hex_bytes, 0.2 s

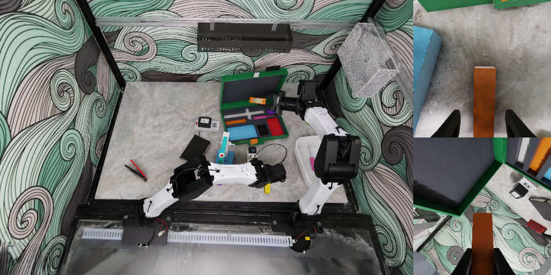R 229 738 613, -84 34 42, -10 66 -74, 24. L 180 922 362, 1 85 52, 100 -1 1, 49. Camera 956, -1 86 51, 100 1 0

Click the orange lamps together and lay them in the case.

800800800800800800E0C7FD7FE83E800800800751
